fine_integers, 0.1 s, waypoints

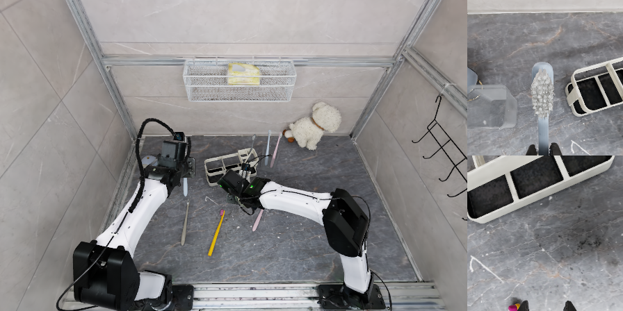R 335 56 103, 56 10 -82, -9 -98 -18, 26. L 388 252 226, 72 -1 -69, -1 -100 0, 7. Camera -122 86 885, 64 -1 -77, -1 -100 1
33516,5552,10317,-28622,2039,-8631,2591,38815,25212,22565,28823,-192,12288,657

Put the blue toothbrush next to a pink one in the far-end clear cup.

31111,6272,9096,-29492,2539,-6974,2578,40323,26270,25421,27696,-609,14164,0
